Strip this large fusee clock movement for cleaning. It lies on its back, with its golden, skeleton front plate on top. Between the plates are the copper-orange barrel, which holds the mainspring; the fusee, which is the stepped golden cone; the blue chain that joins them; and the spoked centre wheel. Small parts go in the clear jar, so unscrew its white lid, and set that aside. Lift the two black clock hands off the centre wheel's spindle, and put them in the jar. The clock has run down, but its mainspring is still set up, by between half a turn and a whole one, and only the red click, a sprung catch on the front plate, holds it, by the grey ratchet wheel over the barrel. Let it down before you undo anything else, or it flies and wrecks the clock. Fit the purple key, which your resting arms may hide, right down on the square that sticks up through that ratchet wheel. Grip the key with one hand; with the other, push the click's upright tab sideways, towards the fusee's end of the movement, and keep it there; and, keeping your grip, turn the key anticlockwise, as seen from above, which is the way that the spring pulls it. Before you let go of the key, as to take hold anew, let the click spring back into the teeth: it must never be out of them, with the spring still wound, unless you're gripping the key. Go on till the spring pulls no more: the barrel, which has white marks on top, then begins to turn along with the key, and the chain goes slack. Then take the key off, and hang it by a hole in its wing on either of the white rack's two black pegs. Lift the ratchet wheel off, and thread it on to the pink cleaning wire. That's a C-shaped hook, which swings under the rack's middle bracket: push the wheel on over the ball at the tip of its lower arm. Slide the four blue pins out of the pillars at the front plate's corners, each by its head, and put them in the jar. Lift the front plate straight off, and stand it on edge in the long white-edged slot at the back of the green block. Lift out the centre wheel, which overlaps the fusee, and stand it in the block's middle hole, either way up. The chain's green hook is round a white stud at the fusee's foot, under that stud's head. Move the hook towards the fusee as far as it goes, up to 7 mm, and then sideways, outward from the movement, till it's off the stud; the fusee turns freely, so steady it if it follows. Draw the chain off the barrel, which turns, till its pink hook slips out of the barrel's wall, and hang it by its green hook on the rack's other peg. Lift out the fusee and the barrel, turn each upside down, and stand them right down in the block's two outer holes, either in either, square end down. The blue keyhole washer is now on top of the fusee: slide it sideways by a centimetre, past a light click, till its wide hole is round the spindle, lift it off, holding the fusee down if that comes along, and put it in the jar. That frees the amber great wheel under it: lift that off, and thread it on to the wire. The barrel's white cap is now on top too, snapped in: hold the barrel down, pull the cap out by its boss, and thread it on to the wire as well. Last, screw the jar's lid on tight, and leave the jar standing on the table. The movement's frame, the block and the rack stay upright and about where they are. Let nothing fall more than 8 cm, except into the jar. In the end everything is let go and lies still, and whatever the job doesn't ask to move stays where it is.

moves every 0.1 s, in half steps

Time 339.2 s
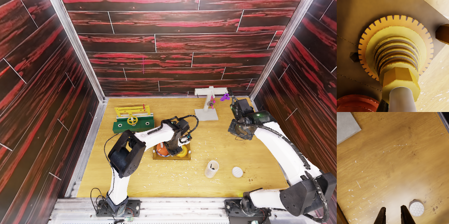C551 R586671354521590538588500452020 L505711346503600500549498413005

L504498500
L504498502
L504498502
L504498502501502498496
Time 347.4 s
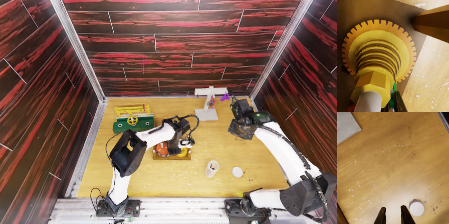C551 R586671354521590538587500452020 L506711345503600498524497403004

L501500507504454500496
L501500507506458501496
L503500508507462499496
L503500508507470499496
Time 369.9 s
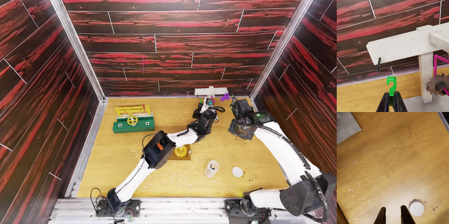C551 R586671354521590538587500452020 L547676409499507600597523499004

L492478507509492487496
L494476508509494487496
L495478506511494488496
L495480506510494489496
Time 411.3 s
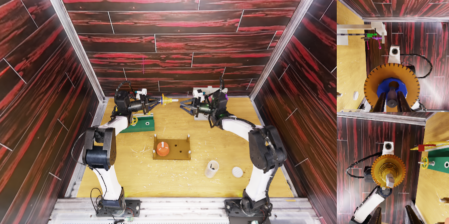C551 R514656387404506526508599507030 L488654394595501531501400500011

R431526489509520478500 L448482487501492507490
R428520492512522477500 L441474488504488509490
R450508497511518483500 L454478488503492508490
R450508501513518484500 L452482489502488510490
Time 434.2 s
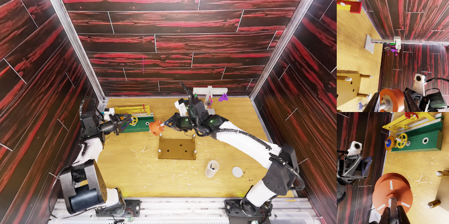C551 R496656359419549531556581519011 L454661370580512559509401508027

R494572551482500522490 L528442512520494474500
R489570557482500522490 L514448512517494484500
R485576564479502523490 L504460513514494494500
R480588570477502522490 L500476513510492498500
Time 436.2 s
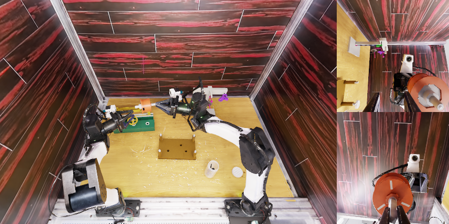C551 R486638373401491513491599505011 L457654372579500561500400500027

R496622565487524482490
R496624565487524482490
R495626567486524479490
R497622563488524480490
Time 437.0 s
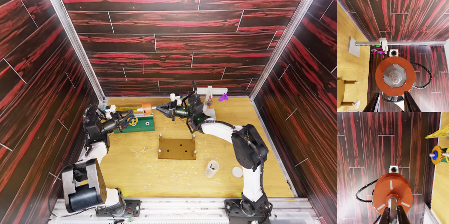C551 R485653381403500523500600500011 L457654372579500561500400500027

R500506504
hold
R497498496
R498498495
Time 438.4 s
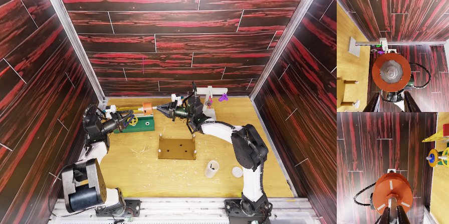C551 R486655382403501526500600499011 L457654372579500561500400500027

R500494500 L512500515
R502494501 L520498522501502498500
R500494500 L515492519
R498494499 L512484520506500501500
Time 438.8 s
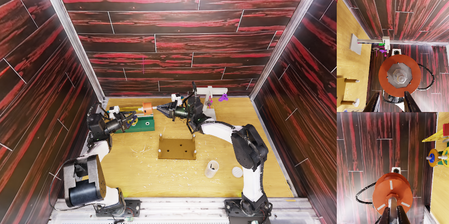C551 R486655382403501526500600499011 L459658374580502559499400504027

R500494500 L511474519509498500500
R500494500 L514470521511500501500
R500494500 L512472520511500501500
R500494500 L512472520509498500500
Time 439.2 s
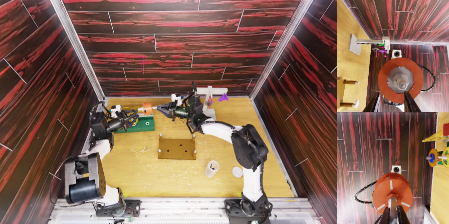C551 R486655382403501526500600499011 L461658375581501559499400504027

R500494500 L512472520509498500500
R500496500 L511472517509498500500
R500496500 L506474514509498500500
L507474513509498500500
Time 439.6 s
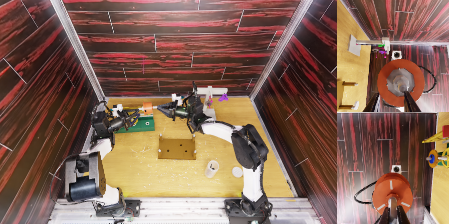C551 R486654383403500526500600499011 L463658377580501559499400503027

R498496499 L505474512509498500500
R499496497 L506474510507500499500
R497496496 L504474509507500499500
R497496496 L504474509507500499500
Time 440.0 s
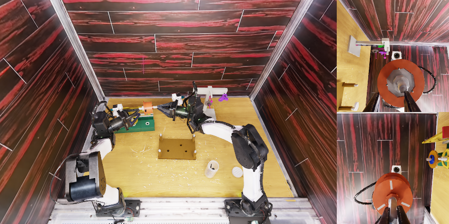C551 R486654383404500527500600499011 L463658377580501560499400503027

R497496496 L504474509506500501500
R497498496 L504474509506500501500
R497498496 L504478506506500501500
R497498496 L502490501
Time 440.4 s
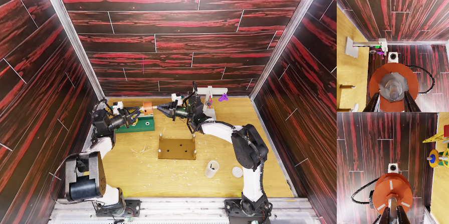C551 R486654382403500525500600499011 L464655378580500559500400500027

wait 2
R503498504
R503500504
R503500504
L498500499500500500473
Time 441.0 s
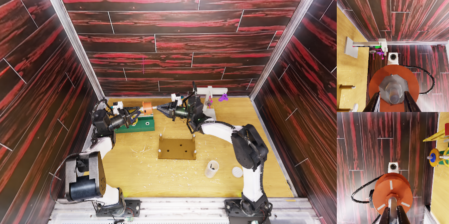C551 R486654382403500525500600499011 L464654378580500560500400500019

L498500499500500500473
L501502498500500500489
L501502498500500500489
L501502498500500500489
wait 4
R500498500502500501520
R500498500502500501520
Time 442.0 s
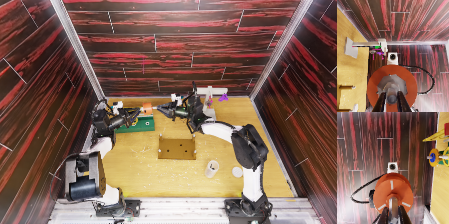C551 R486654382403499525499600500022 L464655378580500560500400500012

R500498500500500500516
R500510500 L500496500
R500510500 L500496500
R500510500 L500496500
R504510500 L500496500
R511510501 L500496500
R527510500 L500496500
R539510498 L500496500
R561512500 L496496500
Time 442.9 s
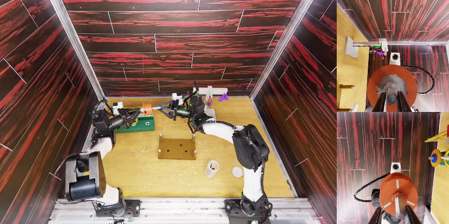C551 R488653382403499525499600501030 L464655378580500560499400500012

R572514501 L489496499
R560532501492498494500 L481496497
R542554501487496491500 L471496494
R512586499478496486500 L470498493501500503490
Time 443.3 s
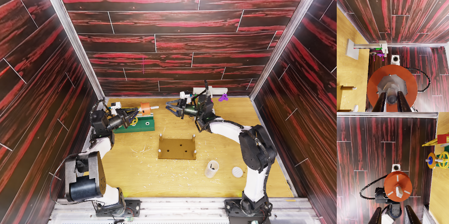C551 R498652384404499526499600501030 L461655378579500562499400500012

R493612501469496482500 L475500492501504507490
R485622503465496480500 L483502489500506509490
R478644511460496477500 L492500494501506516490
R474656516456498475500 L498494499502506521490
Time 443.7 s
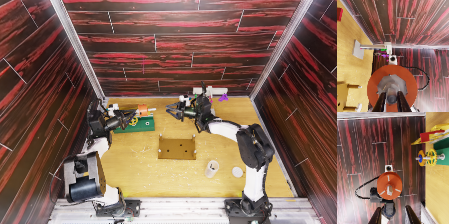C551 R497662385404507526504599491030 L458658378578505562503400504012

R469652516456498475500 L502492501505508525490
R467646512458498476500 L505498503502506530490
R467644512459498475500 L509510505499506533490
R471646512459500475500 L510514507498504535490
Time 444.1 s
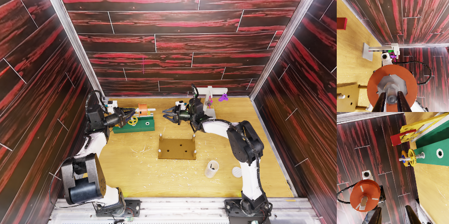C551 R492676388404518522512597477030 L457658380577515562517402503012

R474652511457500474500 L514518507497504541490
R475656510456502473500 L518524509495506545490
R482632504463502476500 L512522506495506536490
R489614499468502479500 L511528510493504539490
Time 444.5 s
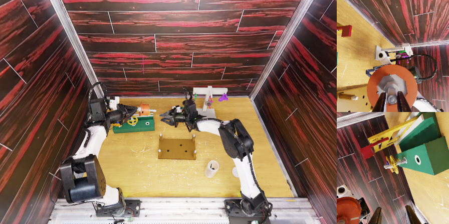C551 R488689391406528519520592465030 L458658382573530561536407502012

R494598495472502484500 L510538512490504542490
R496582495478500486500 L514536516489504548490
R497576492480500487500 L513532518491504552490
R499572488481500488500 L511534517491504554490
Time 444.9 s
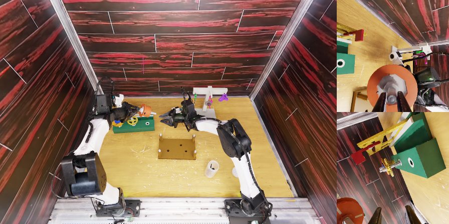C551 R487691391406530518522590461030 L460662385564548559557418505012

R499568488483500489500 L509538518491502554490
R501566489485500490500 L507538517491502554490
R501566489485500490500 L504538518491502554490
R500560491485500490500 L503536520491502556490
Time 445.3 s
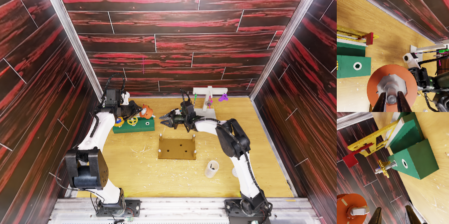C551 R487696391407533517524588458030 L462667388549566557577436507012

R502542492490500493500 L502536521491502556490
R502518496496502495500 L503538520491500556490
L502540519492500554490
L499542520492500554490
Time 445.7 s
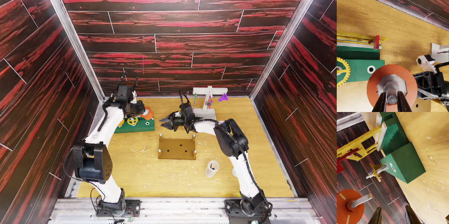C551 R487700390408537517526585455030 L464672391531578554591459508012

R501496498 L496540521493498553490
R501496498 L494528517495498540490
R501496498 L493524514496498534490
R499496497 L494518512496500529490
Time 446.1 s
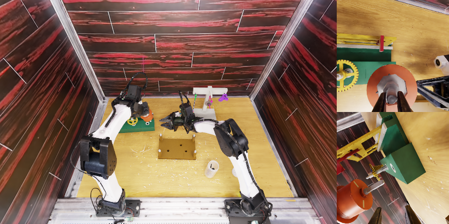C551 R487700390409537517526585455030 L465677393515584552597477509012

R501496498 L497518514496500529490
R501496498 L501514512497502523490
R500492500 L500516509496500521490
R499492502 L498516508496500521490
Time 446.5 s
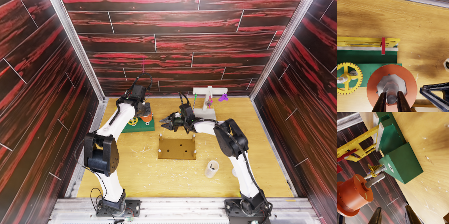C551 R488701390409537516526585454030 L465679394506586551599488509012

R499490502 L499516511496500521490
R499490502 L502514510497502519490
R499490502 L501512507496502516490
R499490502 L499508506498500513490
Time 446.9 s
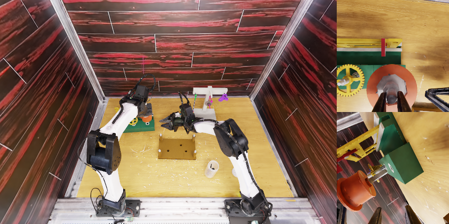C551 R488701390409537516526585454030 L465681395501586551599494508012

R499492502 L500504504497500510490
R499492502 L500504504498500508490
R500492500 L503504504497500505490
R500492500 L503504504497502505490
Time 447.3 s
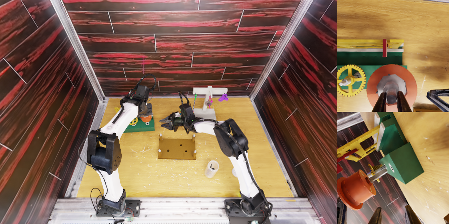C551 R487701390409537517526585454030 L464681395499586551600496509012

R500492500 L503504504
R500494500 L501504503
R500494500
R500496500
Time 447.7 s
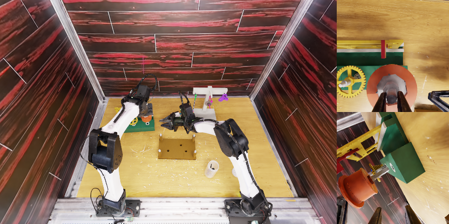C551 R487700390408537517526585455030 L465681395498587550600498508012

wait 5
L502502501
L502504501
L502508501498498499490
L502510501
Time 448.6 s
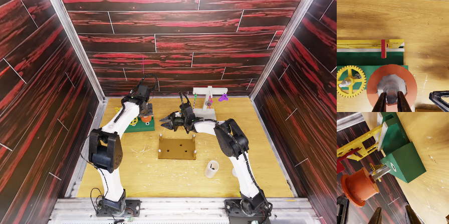C551 R487700390408536517526586455030 L465682395497587549600499508012

L502516501496498500490
L502518501
L500514500
L500512500497500501490
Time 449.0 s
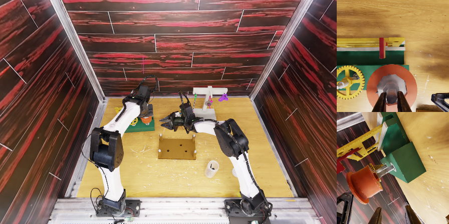C551 R487700390408537517526585455030 L465684396497588548600499508012

L500512500
L500514500
L500512500497498501490
L500508500
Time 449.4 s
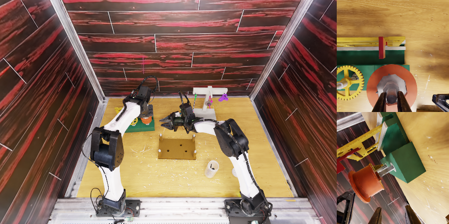C551 R487700390408537517526585455030 L465685396496588547600500508012

L500508500
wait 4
L500504500
L500510500
L500516500
L500524500501500498490
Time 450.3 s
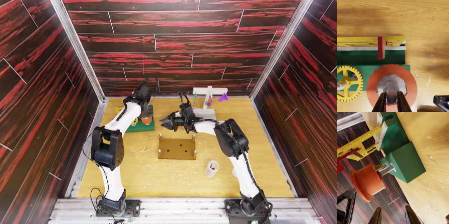C551 R487700390408537517526585455030 L465686396496588547600500508012

L499534497
L499530497
L501524498
L500522500503500499490
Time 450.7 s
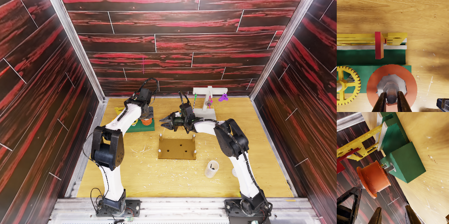C551 R487700390408537517526585455030 L465689396496588547600500508012

L499526497
L499526497
L500522500
L500516500
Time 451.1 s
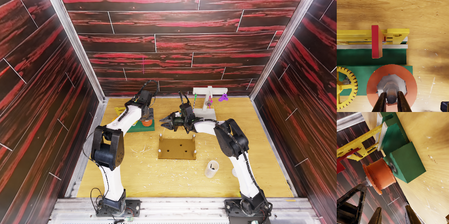C551 R487700390408537517526585455030 L465692396496588547600500508012

L499516497503500499490
L499516497
L499512497
L498506499
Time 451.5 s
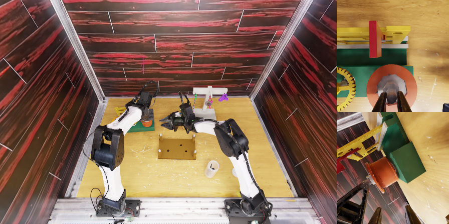C551 R487700390408537517526585455030 L465694396496588548600500508012

L499506497
L499506497
L499506497
L499504497
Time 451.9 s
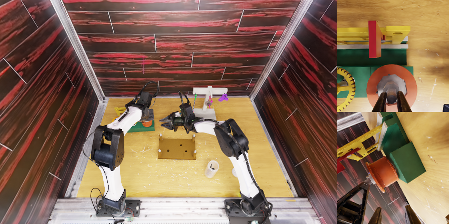C551 R487700390408537517526585455030 L465694396496588548600500508012

L499504497
L499504497
L499504497
L498504499
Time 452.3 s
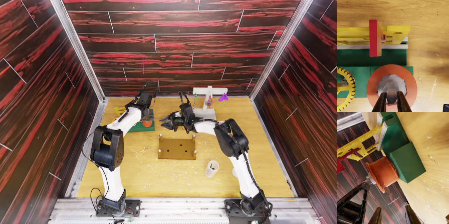C551 R487700390408537517526585455030 L465694396496587549600500508012

L498504499
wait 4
R508496497501498498500 L501504498498500499517
R517492493501498494500 L501504498498500499517
R538482479504496484500 L501498498498500499514
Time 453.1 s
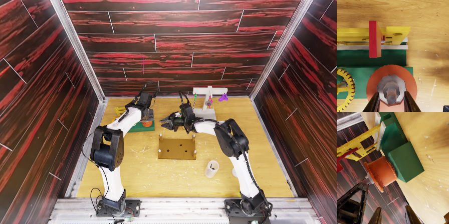C551 R488700389409538516527585455030 L465694396497587549600499508027

R556470466507492474500 L500490496
R569460457508490466500 L501476494
R579462455511488461500 L500462491
R575484462506490462500 L500456491
